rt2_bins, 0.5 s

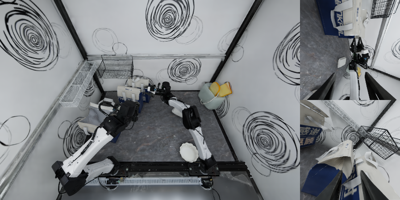R 540 102 242, 19 98 1, 79 -16 59, 41. L 296 142 330, 83 -23 -51, 49 -14 86, 63. Camera -121 60 900, 64 0 -77, -1 -100 0

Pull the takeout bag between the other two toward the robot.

0 131 146 127 126 127 128 143 128 128 128 128 128 128 82
